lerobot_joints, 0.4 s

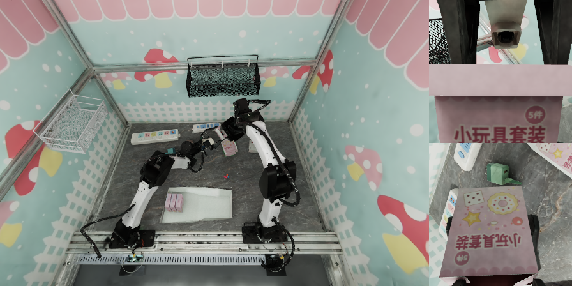R joints 13 103 104 -59 -21 67, 423 -144 238, 40 46 -79, -61 -51 -60, 44. L joints -35 147 91 84 31 28, 462 -120 191, 33 -86 40, -58 -52 -63, 65. Camera -152 -93 922, 60 0 -80, -3 -100 -2
{"right_j1.pos": 13.0, "right_j2.pos": 103.4, "right_j3.pos": 104.0, "right_j4.pos": -58.6, "right_j5.pos": -21.4, "right_j6.pos": 67.0, "right_grip.pos": 48, "left_j1.pos": -35.0, "left_j2.pos": 147.4, "left_j3.pos": 91.3, "left_j4.pos": 84.2, "left_j5.pos": 30.7, "left_j6.pos": 28.0, "left_grip.pos": 70}

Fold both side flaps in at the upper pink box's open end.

{"right_j1.pos": 12.9, "right_j2.pos": 103.2, "right_j3.pos": 104.0, "right_j4.pos": -58.1, "right_j5.pos": -21.2, "right_j6.pos": 67.3, "right_grip.pos": 47, "left_j1.pos": -34.8, "left_j2.pos": 147.3, "left_j3.pos": 91.1, "left_j4.pos": 81.3, "left_j5.pos": 30.6, "left_j6.pos": 28.1, "left_grip.pos": 65}
